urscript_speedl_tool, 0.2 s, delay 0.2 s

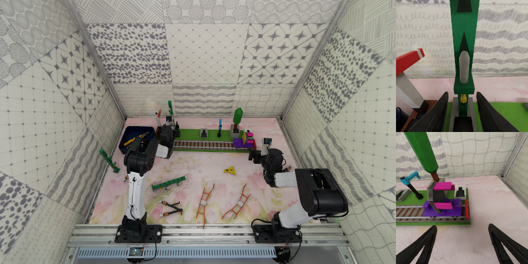R 341 781 529, -2 39 92, 100 5 0, 92. L -161 772 720, 2 13 99, 100 0 -2, 50. Camera 878, 0 76 64, 100 0 0

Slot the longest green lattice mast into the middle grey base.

speedl(in_tool([0.000, 0.000, 0.000, 0.00, 0.00, 0.00]), a=5) # right
rq_move(0) # right
speedl(in_tool([-0.001, 0.000, 0.003, 0.00, 0.00, 0.00]), a=5) # left
rq_move(116) # left
